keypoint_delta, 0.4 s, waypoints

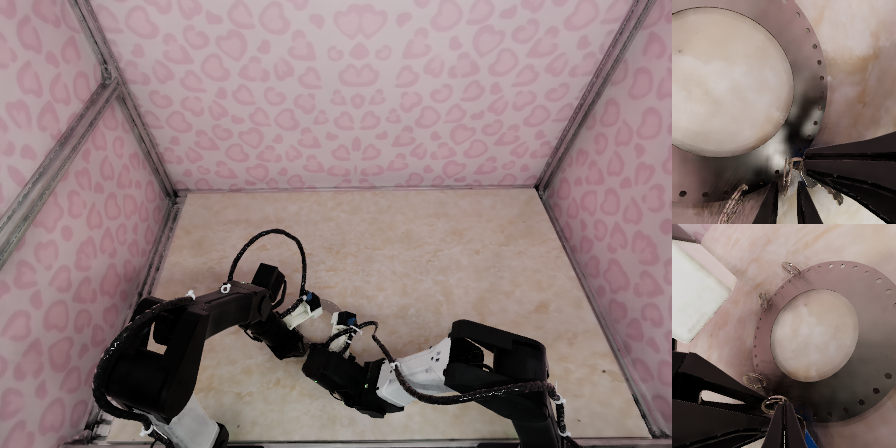R -62 851 349, -46 58 67, 79 61 2, 2. L -97 862 349, 46 89 -8, 58 -36 -73, 14. Camera 879, -1 77 64, 100 1 0

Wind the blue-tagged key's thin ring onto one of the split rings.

R500500500504503500497498500 L499497499503500512508496505
